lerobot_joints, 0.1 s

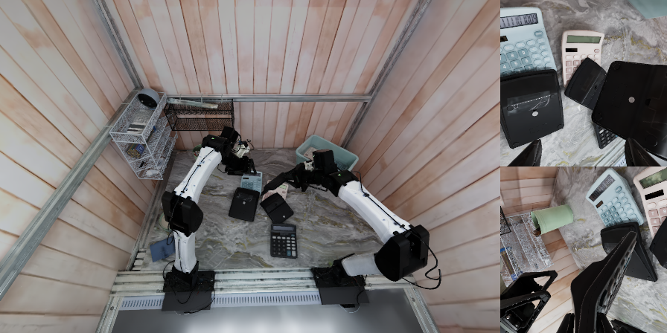R joints 18 81 70 -32 -32 74, 341 -99 250, 42 71 -57, -46 -38 -81, 16. L joints -22 114 122 -78 29 -8, 373 62 244, 8 -56 -83, -35 -79 50, 66. Camera -120 66 893, 63 -2 -78, -3 -100 0
{"right_j1.pos": 18.3, "right_j2.pos": 80.6, "right_j3.pos": 69.9, "right_j4.pos": -31.9, "right_j5.pos": -32.0, "right_j6.pos": 74.2, "right_grip.pos": 19, "left_j1.pos": -22.2, "left_j2.pos": 114.5, "left_j3.pos": 121.8, "left_j4.pos": -78.3, "left_j5.pos": 29.5, "left_j6.pos": -8.4, "left_grip.pos": 76}

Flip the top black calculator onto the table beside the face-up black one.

{"right_j1.pos": 16.3, "right_j2.pos": 76.1, "right_j3.pos": 74.9, "right_j4.pos": -59.5, "right_j5.pos": -25.2, "right_j6.pos": 84.8, "right_grip.pos": 0, "left_j1.pos": -17.8, "left_j2.pos": 107.1, "left_j3.pos": 99.4, "left_j4.pos": -59.7, "left_j5.pos": 28.9, "left_j6.pos": -17.5, "left_grip.pos": 66}
